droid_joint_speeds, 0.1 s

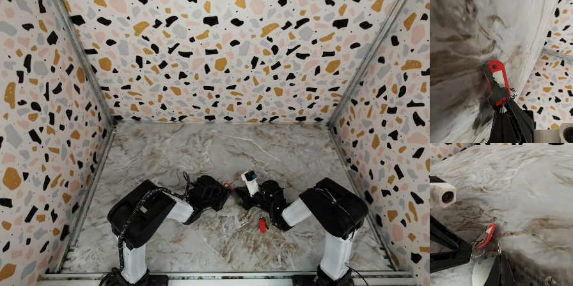R joints 31 112 31 55 -14 7, 343 -46 23, 62 66 -43, 64 -74 -20, 2. L joints -40 107 39 37 11 -97, 328 -6 39, 53 -68 -51, 49 -25 84, 2. Camera -115 75 875, 64 -2 -77, -1 -100 2

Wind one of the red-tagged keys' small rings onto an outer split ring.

[0.02, 0.09, -0.14, 0.43, 0.04, 0.27, 1.00, 0.06, -0.02, 0.09, -0.17, 0.16, -0.07, 1.00]
